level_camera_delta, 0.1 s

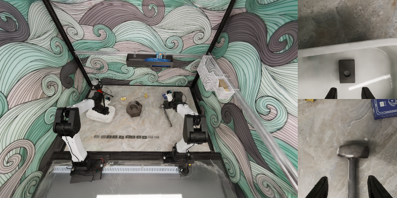R 177 760 570, -27 73 62, 95 13 27, 45. L -357 837 521, 9 96 26, 94 0 -34, 31. Camera 882, 2 77 63, 100 -3 0

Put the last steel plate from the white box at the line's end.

R500500500500500500501 L499505501502497499499
